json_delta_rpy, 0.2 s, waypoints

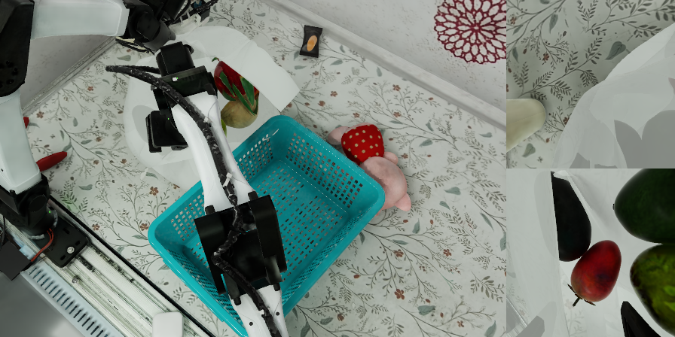R 266 195 71, -7 37 -93, 75 -59 -29, 62. L 447 352 65, 46 19 -87, -12 -95 -27, 3. Camera 7 -204 795, 38 30 -88, 62 -79 0

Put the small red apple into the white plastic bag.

{"right": {"position": {"x": 7.5, "y": -35.3, "z": 88.9}, "rotation": {"roll": 6.4, "pitch": -3.9, "yaw": -1.1}, "grip": 0.68}, "left": {"position": {"x": -2.6, "y": -1.2, "z": -1.3}, "rotation": {"roll": -0.4, "pitch": 0.6, "yaw": 0.0}, "grip": 0.20}}
